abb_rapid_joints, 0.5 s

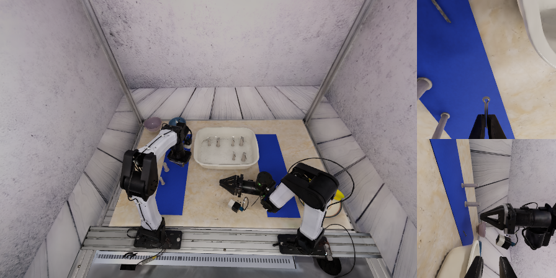R joints 42 107 22 83 -39 -90, 213 29 128, 17 98 -4, 2 3 100, 14. L joints -12 104 82 -68 1 6, 328 235 97, 0 -1 -100, -30 -95 1, 2. Camera -157 50 862, 65 6 -76, 4 -100 -4
T_ROB_R: MoveAbsJ [42.3,107.2,21.8,82.9,-38.9,-89.7], vmax, fine, tool0;
T_ROB_R: g_MoveTo 14.3;
T_ROB_L: MoveAbsJ [-11.9,104.3,82.0,-67.9,0.5,5.7], vmax, fine, tool0;
T_ROB_L: g_MoveTo 2.4;

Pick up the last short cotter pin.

T_ROB_R: g_MoveTo 14.5;
T_ROB_L: MoveAbsJ [-16.2,98.7,77.6,-69.2,2.2,29.4], vmax, fine, tool0;
T_ROB_L: g_MoveTo 0.0;
